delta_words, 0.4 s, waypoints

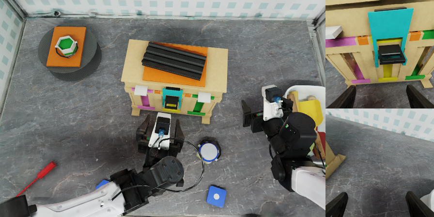R 289 650 252, -10 42 90, 97 -16 18, 88. L -4 612 174, 13 31 94, 98 7 -16, 74. Camera 729, -1 94 33, 100 1 0

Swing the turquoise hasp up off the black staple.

R right 0 L right 20 up 21 away 11 tipaway 5 ccw 2 tipright 5 open 1
